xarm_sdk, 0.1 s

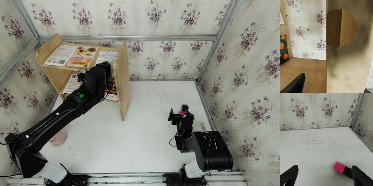R 364 -319 117, 97 -11 -20, -12 -99 -2, 90. L 423 94 405, 98 -4 -18, 18 -2 98, 69. Camera -132 -58 884, 64 -2 -76, -1 -100 1
right.set_servo_cartesian([364.2, -319.1, 117.4, -173.2, -78.1, -13.5])
right.set_gripper_position(850)
left.set_servo_cartesian([423.4, 93.6, 405.1, 100.5, -0.7, 87.6])
left.set_gripper_position(654)

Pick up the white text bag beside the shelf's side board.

left.set_servo_cartesian([427.4, 93.1, 397.4, 99.0, -0.4, 86.5])
left.set_gripper_position(642)
